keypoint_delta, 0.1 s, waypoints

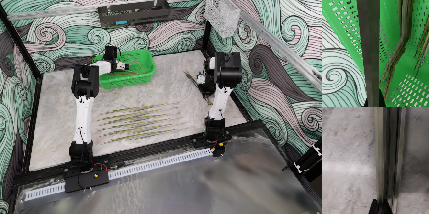R 260 904 864, -2 100 4, 94 1 35, 6. L -321 818 1075, -33 50 80, -22 78 -58, 2. Camera 929, 0 75 66, 100 0 0

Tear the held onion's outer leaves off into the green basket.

R500502497508500495499500492 L499507499499498500497505495
